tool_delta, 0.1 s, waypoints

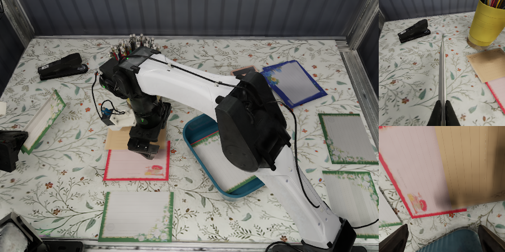R -98 632 402, 3 100 -1, 21 1 98, 88. L -392 561 372, 24 50 83, 96 -1 -28, 4. Camera 704, -1 82 58, 100 2 0

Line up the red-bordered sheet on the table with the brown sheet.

R500500493499502500501 L499500501499500500496
